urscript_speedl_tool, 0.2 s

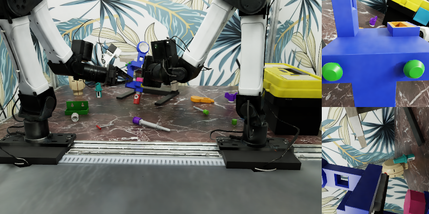R -59 181 934, -41 13 90, -14 97 -21, 0. L -120 213 932, 90 26 34, 41 -33 -85, 26. Camera 354, 0 32 95, 100 0 0

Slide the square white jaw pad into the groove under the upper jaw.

speedl(in_tool([0.006, -0.011, -0.028, -0.02, -0.04, 0.03]), a=5) # right
rq_move(255) # right
speedl(in_tool([0.000, 0.004, 0.002, -0.05, -0.01, 0.01]), a=5) # left
rq_move(255) # left
